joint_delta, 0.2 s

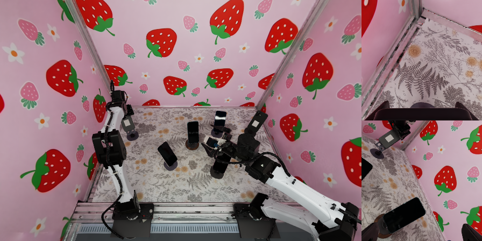R joints 43 56 47 -4 -2 -45, 261 -61 318, 70 68 -22, 61 -41 68, 95. L joints 11 120 107 -40 -11 -12, 527 443 174, 54 30 -79, 46 -89 -2, 72. Camera -114 70 888, 63 0 -77, 0 -100 0

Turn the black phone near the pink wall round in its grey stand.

R500500500500500500501 L500496467533515501489
